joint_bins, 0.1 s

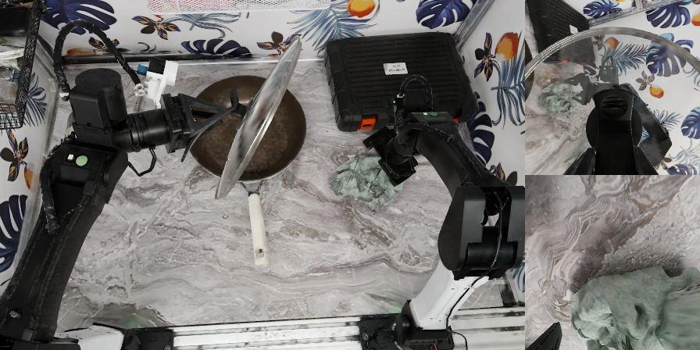R joints -2 111 81 -51 -5 58, 394 -302 57, 15 9 -98, -85 -50 -18, 83. L joints -14 85 84 -23 54 -57, 357 71 369, 33 -91 -25, -14 -30 94, 31. Camera 13 16 917, 39 -3 -92, -5 -100 1

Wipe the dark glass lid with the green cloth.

128 127 129 129 126 128 255 128 128 128 128 128 128 0
